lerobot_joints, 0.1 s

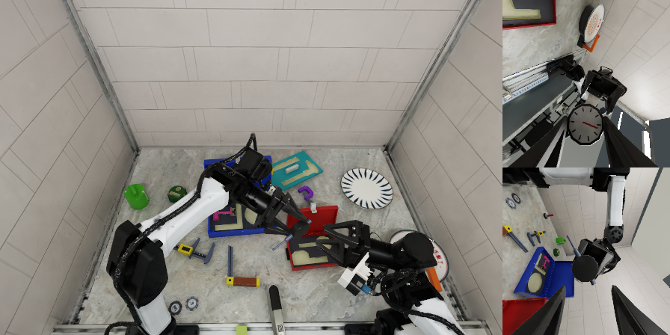R joints 12 34 17 26 -61 -76, 174 -121 280, 29 95 7, 10 -10 99, 62. L joints -37 99 89 -51 65 -63, 208 -52 279, -40 -84 -37, 35 -51 79, 49. Camera -122 66 886, 65 -1 -76, -1 -100 1
{"right_j1.pos": 11.7, "right_j2.pos": 33.9, "right_j3.pos": 16.8, "right_j4.pos": 25.7, "right_j5.pos": -61.2, "right_j6.pos": -75.7, "right_grip.pos": 68, "left_j1.pos": -36.6, "left_j2.pos": 98.9, "left_j3.pos": 89.4, "left_j4.pos": -51.3, "left_j5.pos": 65.1, "left_j6.pos": -63.4, "left_grip.pos": 55}

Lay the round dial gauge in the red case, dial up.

{"right_j1.pos": 11.3, "right_j2.pos": 32.9, "right_j3.pos": 17.1, "right_j4.pos": 22.9, "right_j5.pos": -62.2, "right_j6.pos": -75.7, "right_grip.pos": 67, "left_j1.pos": -36.6, "left_j2.pos": 98.9, "left_j3.pos": 89.5, "left_j4.pos": -51.3, "left_j5.pos": 65.1, "left_j6.pos": -63.4, "left_grip.pos": 48}
